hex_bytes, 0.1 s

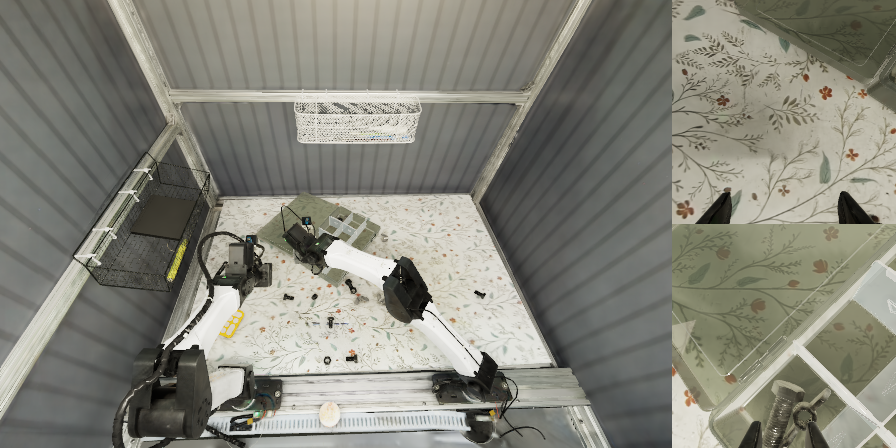R -100 810 542, -19 78 59, 98 10 19, 24. L -241 766 434, -2 78 62, 100 0 3, 59. Camera 880, 0 77 63, 100 0 0

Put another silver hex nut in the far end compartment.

82185D77382C7E57AFC228008008008008008005DB
